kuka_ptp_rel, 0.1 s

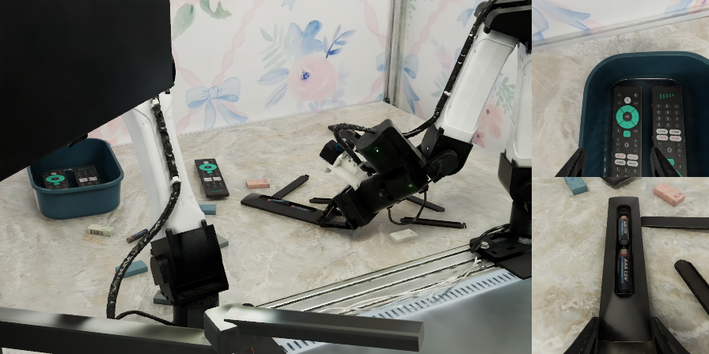R joints 62 91 19 30 24 18, 215 -48 16, 68 41 -61, 53 -85 3, 43. L joints 5 121 100 -31 -1 14, 553 347 111, 60 5 -80, -11 -98 -15, 50. Camera -829 658 639, 80 -44 -40, -48 -88 1

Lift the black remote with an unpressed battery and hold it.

R: PTP_REL {A1 -0.12, A2 0.04, A3 -0.07, A4 0.18, A5 0.06, A6 -0.16}
R: GRIP(32.4)
L: GRIP(49.7)
